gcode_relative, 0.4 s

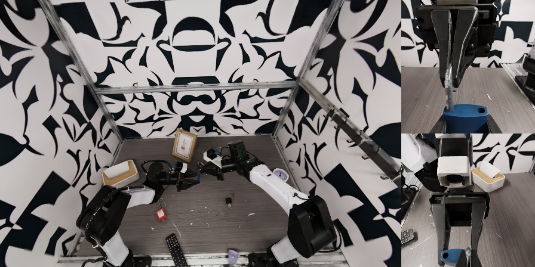R 313 -23 254, 2 95 -32, 100 -3 -4, 5. L 299 4 207, -2 -100 0, -100 2 2, 37. Camera -62 -17 877, 70 0 -72, -2 -100 -2

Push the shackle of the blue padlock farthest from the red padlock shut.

T1 G91 G1 X-0.1 Y0.2 Z-0.5 A0.0 B0.0 C0.0 S0.0
T2 G91 G1 X0.9 Y-0.3 Z-0.2 A0.0 B0.0 C0.4 S0.0
